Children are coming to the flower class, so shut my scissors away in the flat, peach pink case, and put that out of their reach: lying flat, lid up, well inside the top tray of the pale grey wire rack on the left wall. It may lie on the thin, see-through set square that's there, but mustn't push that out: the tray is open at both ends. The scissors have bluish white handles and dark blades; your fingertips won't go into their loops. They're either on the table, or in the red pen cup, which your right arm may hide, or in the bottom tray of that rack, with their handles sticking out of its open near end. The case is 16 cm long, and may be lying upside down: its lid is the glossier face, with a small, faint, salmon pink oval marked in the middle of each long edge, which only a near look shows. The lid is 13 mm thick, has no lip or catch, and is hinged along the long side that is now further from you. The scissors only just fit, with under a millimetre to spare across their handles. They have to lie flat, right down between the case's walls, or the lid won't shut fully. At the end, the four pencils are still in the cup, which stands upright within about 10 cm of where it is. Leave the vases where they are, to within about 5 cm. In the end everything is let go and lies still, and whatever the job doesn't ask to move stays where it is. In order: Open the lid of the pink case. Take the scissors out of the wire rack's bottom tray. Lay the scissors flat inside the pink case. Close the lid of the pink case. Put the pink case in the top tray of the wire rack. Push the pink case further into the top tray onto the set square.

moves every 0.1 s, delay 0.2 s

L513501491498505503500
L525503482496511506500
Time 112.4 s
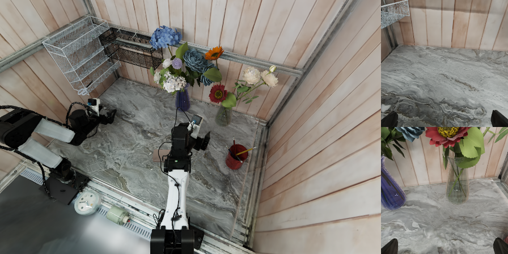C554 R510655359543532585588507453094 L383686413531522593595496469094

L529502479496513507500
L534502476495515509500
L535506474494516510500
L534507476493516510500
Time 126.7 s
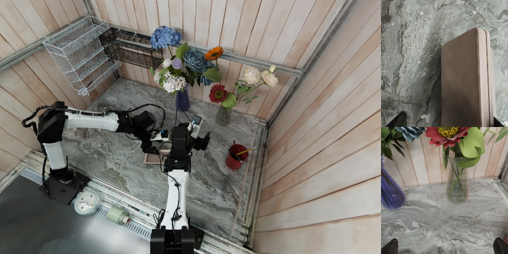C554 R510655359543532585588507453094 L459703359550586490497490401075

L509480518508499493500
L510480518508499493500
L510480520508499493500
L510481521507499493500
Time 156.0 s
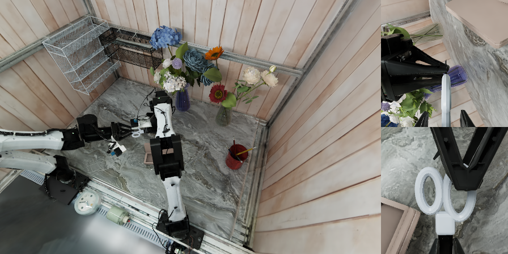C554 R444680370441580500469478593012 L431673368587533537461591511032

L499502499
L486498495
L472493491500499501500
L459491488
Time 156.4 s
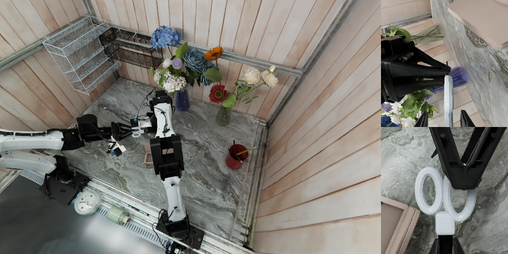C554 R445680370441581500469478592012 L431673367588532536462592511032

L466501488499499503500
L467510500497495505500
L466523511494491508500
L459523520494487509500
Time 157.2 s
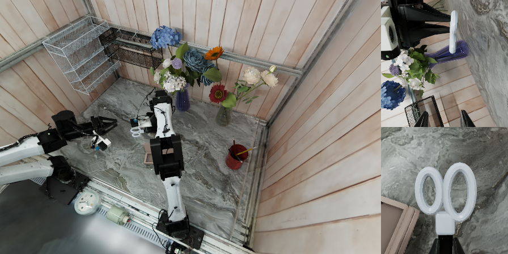C554 R445680370441581500469477592012 L411663372583527550464593509032

L470513517496489504500
L472511516496490504500
L471508517497490503500
L465505523497487503500
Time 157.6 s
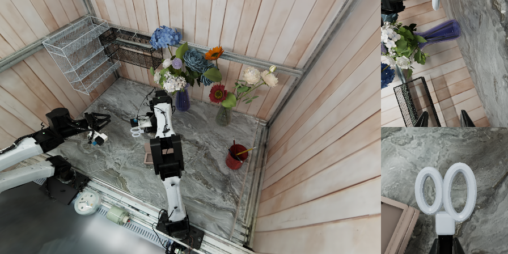C554 R445680370441581500469477592012 L401664379574529560462593502032

L472503518498490502500
L486502508498496502500
L497502500
L499503498
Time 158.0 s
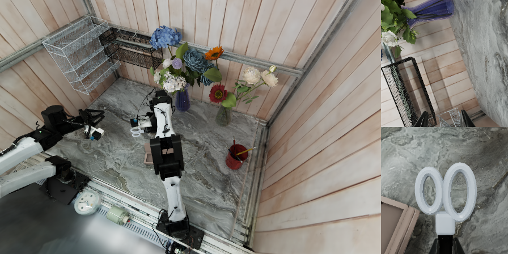C554 R445680370441581500469477592012 L392665386565530569461592496032

L499503498
L499503498
L498504498
L498503499
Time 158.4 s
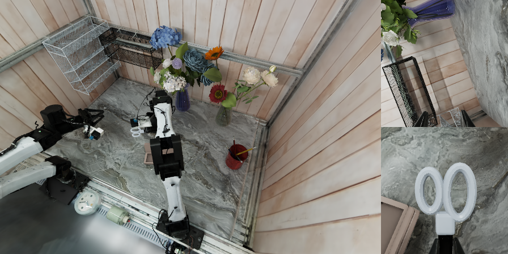C554 R445680370441581500469478593012 L391664386566530569462592496032

L499503499
hold
hold
hold
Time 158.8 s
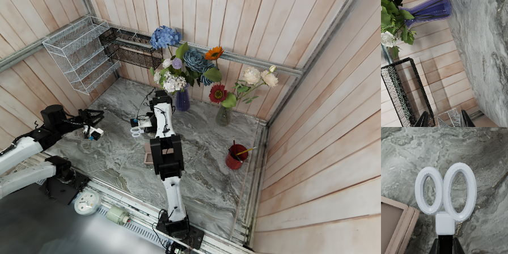C554 R445680370441581500469478593012 L391665386565532569460592495032

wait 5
R509503489497505496490
R519506478494510491490
R527507470493514486490
R532501472495517483490
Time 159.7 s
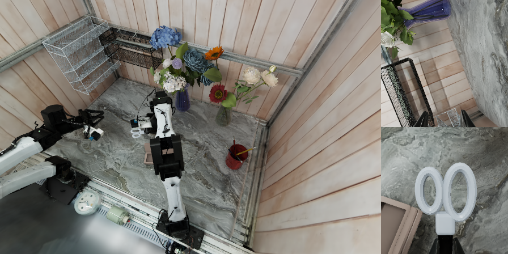C554 R446682368442582498471482594012 L391665386565533568460591494032

R534501474496518482490
R535504474495519481490
R536508473493519481490
R536510473493519481490
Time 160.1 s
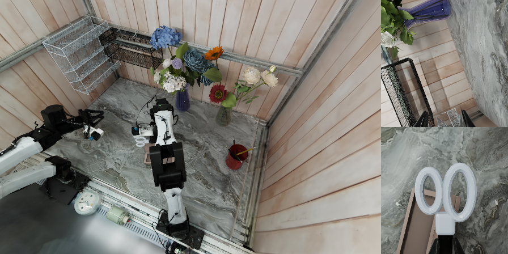C554 R453683356455589498483494598012 L391665386565533568460591494032

R529521480495515485490
R522529486497511488490
R515530496499508492490
R510527504502505495490
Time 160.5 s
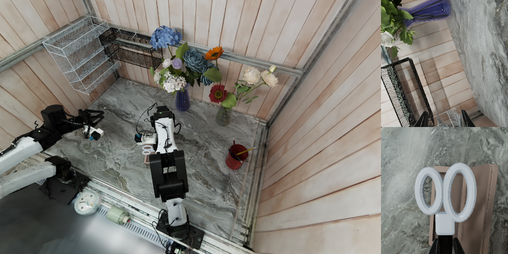C554 R461687347468595496496503600012 L391665386565533569460591494032

R506522509504503497490
R505521510504502498490
R504519509503501498490
R504517509
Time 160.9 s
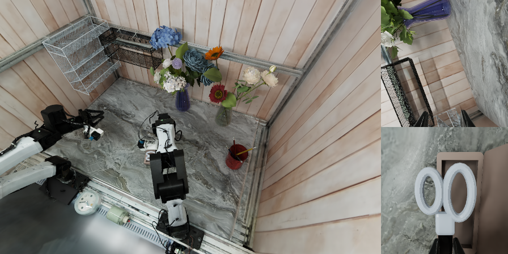C554 R464697344473596495502506600012 L391665386565533569460591494032

R504517507
R504517505
R504517504
R504517504
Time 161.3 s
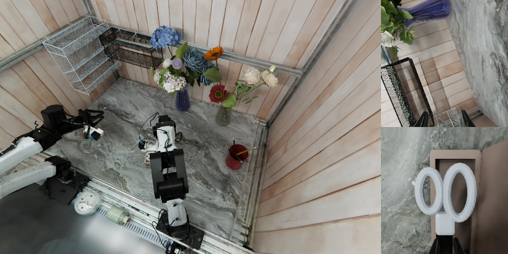C554 R464700345473596497503504600012 L391665386565533569460591494032

R504517504
R504514503
R504511503
R504508503
